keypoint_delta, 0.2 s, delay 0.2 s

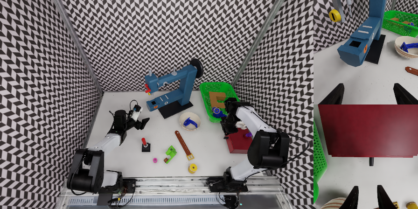R 414 768 398, 10 100 -2, 0 -1 -100, 32. L -97 715 484, 63 35 70, 74 1 -67, 74. Camera 884, -1 78 63, 100 2 0

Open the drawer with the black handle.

R504509493508500493505500502 L500500500503501497497500503
